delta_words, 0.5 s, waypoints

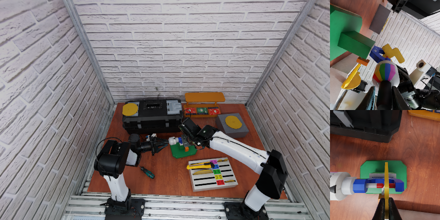R 122 726 405, -9 88 47, 97 -2 23, 4. L -11 758 398, 97 5 22, -6 -89 46, 23. Camera 894, -1 76 65, 100 2 0

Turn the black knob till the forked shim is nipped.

R close 4 L up 1 near 1 tipaway 2 close 10
